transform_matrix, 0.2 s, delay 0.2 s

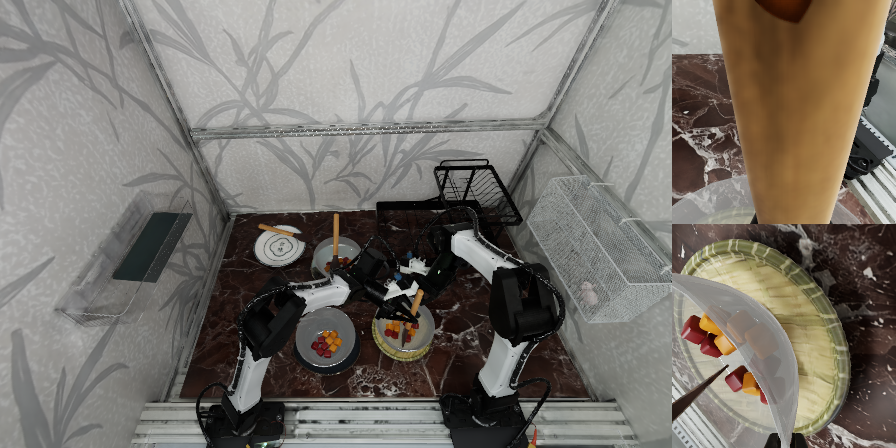R 267 -197 96, -29 37 -88, 57 -67 -47, 5. L 197 -150 146, -53 -82 -23, -85 48 22, 17. Camera -132 36 904, 67 1 -75, -3 -100 -4
right matrix: 0.769 0.572 -0.287 0.267 0.640 -0.673 0.371 -0.197 0.019 -0.469 -0.883 0.096; gripper: 0.005
left matrix: 0.074 -0.848 -0.526 0.197 -0.309 0.482 -0.820 -0.150 0.948 0.223 -0.226 0.146; gripper: 0.017

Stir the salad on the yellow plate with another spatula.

right gripper: 0.002
left matrix: 0.296 -0.930 -0.217 0.231 -0.369 0.098 -0.924 -0.157 0.881 0.354 -0.314 0.147; gripper: 0.000
